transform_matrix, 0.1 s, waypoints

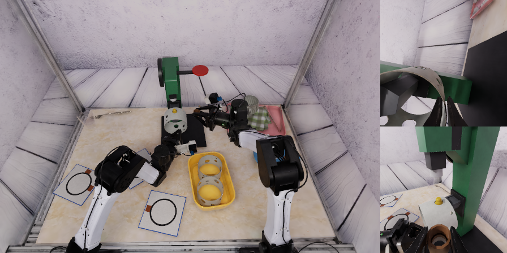R 504 -79 223, 43 90 -6, 90 -43 -5, 26. L 502 5 94, 93 -36 4, -4 -20 -98, 5. Camera -133 -49 875, 65 0 -76, -2 -100 -2
right matrix: 0.069 0.901 0.428 0.504 0.034 -0.431 0.902 -0.079 0.997 -0.047 -0.061 0.223; gripper: 0.026
left matrix: -0.365 -0.035 0.930 0.502 -0.911 -0.195 -0.364 0.005 0.195 -0.980 0.039 0.094; gripper: 0.005

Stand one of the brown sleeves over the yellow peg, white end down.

right matrix: -0.003 0.901 0.434 0.504 0.013 -0.434 0.901 -0.076 1.000 0.008 -0.010 0.240; gripper: 0.011
left matrix: -0.363 -0.038 0.931 0.502 -0.912 -0.193 -0.363 0.005 0.193 -0.981 0.035 0.094; gripper: 0.000
